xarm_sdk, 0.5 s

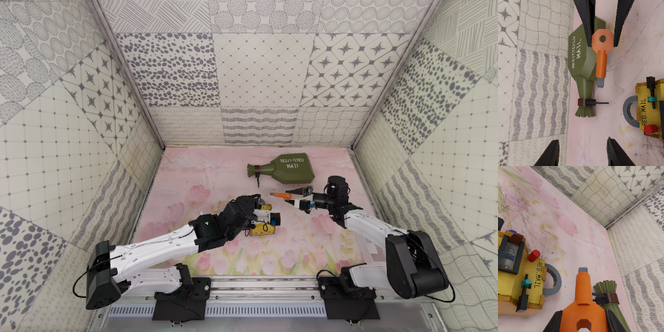R 291 -100 180, 30 93 -23, 73 -6 68, 33. L 230 28 246, 75 -50 -44, -53 -4 -85, 39. Camera -128 62 882, 63 0 -77, 0 -100 0
right.set_servo_cartesian([290.5, -100.4, 179.6, 108.8, -43.7, 148.9])
right.set_gripper_position(307)
left.set_servo_cartesian([229.6, 28.4, 246.2, -117.3, -16.9, -115.1])
left.set_gripper_position(360)

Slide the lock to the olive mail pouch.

right.set_servo_cartesian([306.4, -153.7, 163.7, 104.6, -28.5, 154.7])
right.set_gripper_position(0)
left.set_servo_cartesian([233.0, 23.7, 220.9, -139.7, -16.6, -109.0])
left.set_gripper_position(476)
